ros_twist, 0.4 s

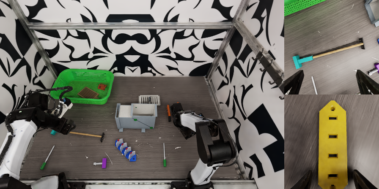R 306 -338 18, 18 -47 -87, -92 -38 1, 66. L 265 305 174, 38 -18 -91, -43 -90 0, 88. Camera -108 -57 884, 62 -1 -79, -1 -100 1

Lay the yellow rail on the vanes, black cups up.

right_twist: {linear: {x: -0.001, y: 0.000, z: 0.000}, angular: {x: 0.00, y: 0.00, z: 0.00}}
right_gripper: {position: 0.066}
left_twist: {linear: {x: 0.000, y: 0.000, z: 0.000}, angular: {x: 0.00, y: 0.00, z: 0.00}}
left_gripper: {position: 0.088}
